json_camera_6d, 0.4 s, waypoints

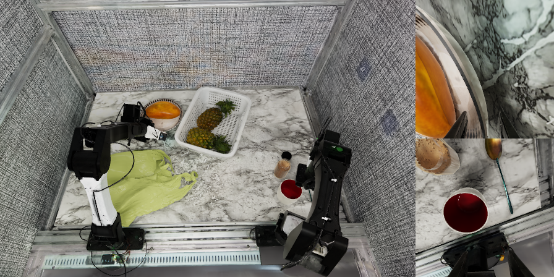R 340 163 834, 9 52 85, 94 24 -25, 44. L -266 -42 1143, 24 -3 97, -30 95 10, 35. Camera 961, -1 -55 -84
{"right": {"position": [0.340, 0.163, 0.834], "rotation": [0.330, -0.823, 0.463, 0.940, 0.237, -0.247], "gripper": 0.044}, "left": {"position": [-0.266, -0.042, 1.143], "rotation": [0.924, 0.311, -0.222, -0.295, 0.950, 0.103], "gripper": 0.035}}

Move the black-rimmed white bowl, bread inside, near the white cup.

{"right": {"position": [0.341, 0.163, 0.834], "rotation": [0.329, -0.823, 0.463, 0.940, 0.237, -0.247], "gripper": 0.044}, "left": {"position": [-0.266, -0.041, 1.143], "rotation": [0.921, 0.318, -0.226, -0.302, 0.948, 0.104], "gripper": 0.000}}
